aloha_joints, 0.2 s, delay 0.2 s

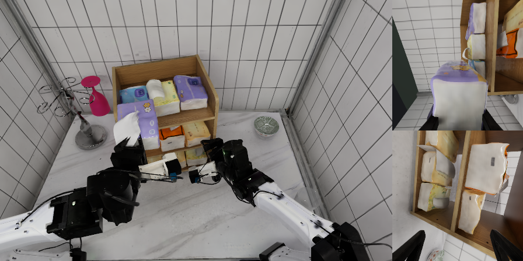R joints 28 70 44 -1 -4 -92, 337 -111 206, 74 48 -47, 40 25 88, 93. L joints -75 65 69 -10 -73 85, 229 76 425, 100 -5 -4, -4 4 -100, 46. Camera -123 -68 882, 64 0 -76, -1 -100 -1
[-1.306, 1.143, 1.196, -0.179, -1.267, 1.485, 0.50, 0.493, 1.219, 0.760, -0.026, -0.064, -1.609, 1.00]

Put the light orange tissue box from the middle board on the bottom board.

[-1.165, 1.164, 1.175, -0.103, -1.119, 1.530, 0.42, 0.449, 1.402, 0.882, 0.068, -0.124, -1.626, 1.00]
